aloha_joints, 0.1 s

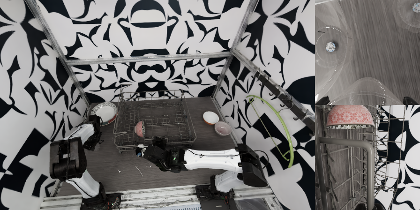R joints 74 83 59 -23 53 -46, 233 -3 208, 88 16 -44, 45 1 89, 6. L joints 9 98 63 -44 -24 -67, 317 417 57, 8 42 -90, 98 -22 -2, 69. Camera -125 10 862, 68 -5 -73, -8 -100 -1
[0.166, 1.715, 1.098, -0.767, -0.422, -1.172, 0.80, 1.285, 1.451, 1.035, -0.396, 0.924, -0.801, 0.07]

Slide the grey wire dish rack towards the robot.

[0.166, 1.720, 1.097, -0.761, -0.415, -1.177, 0.64, 1.286, 1.438, 1.028, -0.404, 0.963, -0.800, 0.00]
